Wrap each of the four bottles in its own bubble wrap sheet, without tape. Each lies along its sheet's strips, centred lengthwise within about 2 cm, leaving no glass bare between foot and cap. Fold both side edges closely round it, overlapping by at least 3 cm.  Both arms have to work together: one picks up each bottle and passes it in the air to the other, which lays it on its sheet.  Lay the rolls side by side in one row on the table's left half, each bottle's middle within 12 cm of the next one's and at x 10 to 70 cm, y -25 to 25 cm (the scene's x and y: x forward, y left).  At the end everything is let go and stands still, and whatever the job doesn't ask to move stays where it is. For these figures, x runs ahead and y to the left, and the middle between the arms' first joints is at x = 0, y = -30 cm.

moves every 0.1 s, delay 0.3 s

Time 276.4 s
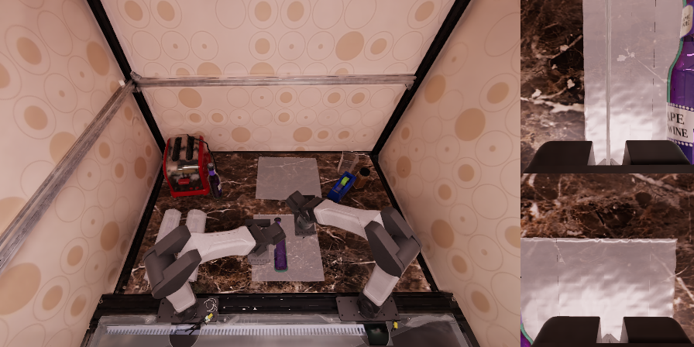C550 R545718341501597525600499500000 L501719315502596526600498499003

R491503497 L503505498
R491503497 L503505498
R492503497 L503505498
R492503497 L503505498
R491503497 L503505498
R492503497 L503505498
R492503497 L503505498
R492503497 L503505498
R492503497 L503505498
R491503497 L503505498
R492503498 L503505498
R493503498 L503505498
R494503498 L503505498
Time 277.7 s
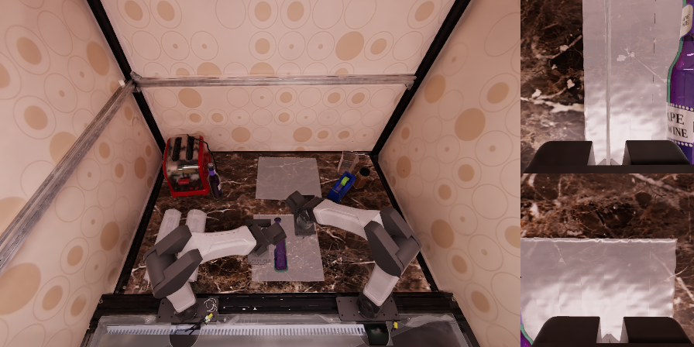C550 R545718341502597525600498500000 L501719315501596526600499499003

R494503498 L503505498
R494503498 L503505498
R494503498 L503505498
R494503498 L503505498
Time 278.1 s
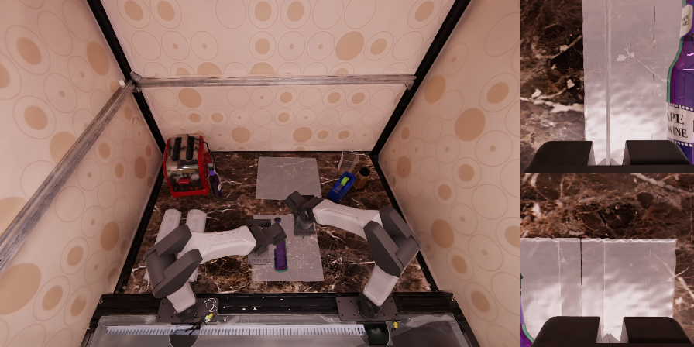C550 R545718341502597525600498500000 L501719315501596526600499499003

R494503498 L503505498
R495503498 L503505498
R494503498 L503505498
R495503498 L503505498
R495503498 L503505498
R496497498499501501514 L503505498
R498492498499501501510 L503505498
R500488498499501502519 L503505498
R499484499499500503507 L503505498
R501483501500500504523 L503505498
R501483503502500505518 L503505498
